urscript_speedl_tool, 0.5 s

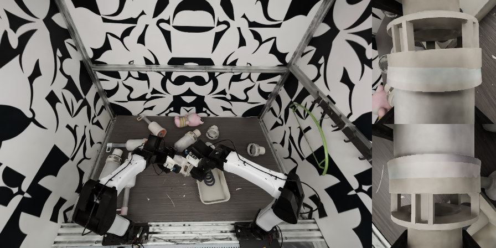R 80 747 331, -25 96 16, 55 1 84, 52. L -21 760 394, 72 66 21, -39 63 -67, 72. Camera 900, 3 76 65, 100 -4 0

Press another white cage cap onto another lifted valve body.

speedl(in_tool([0.028, 0.002, -0.011, 0.31, 0.23, 0.12]), a=5) # right
rq_move(145) # right
speedl(in_tool([0.022, 0.003, 0.006, -0.01, 0.09, 0.01]), a=5) # left
rq_move(88) # left
